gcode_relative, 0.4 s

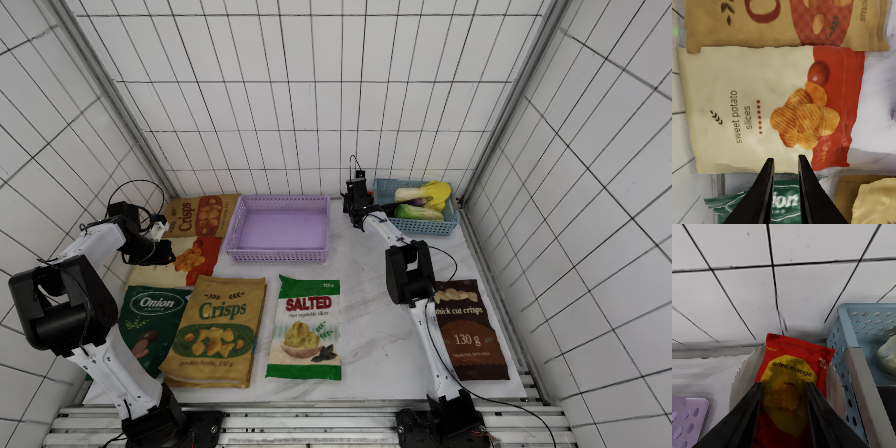R 686 -140 71, 84 -2 -54, -5 -100 -5, 48. L 420 460 79, 31 0 -95, 4 -100 1, 20. Camera -54 -65 801, 65 0 -76, 0 -100 0

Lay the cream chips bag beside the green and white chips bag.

T1 G91 G1 X-2.8 Y1.1 Z0.0 A0.1 B0.0 C2.2 S47.6
T2 G91 G1 X2.1 Y1.6 Z-28.1 A0.1 B0.9 C0.4 S21.1
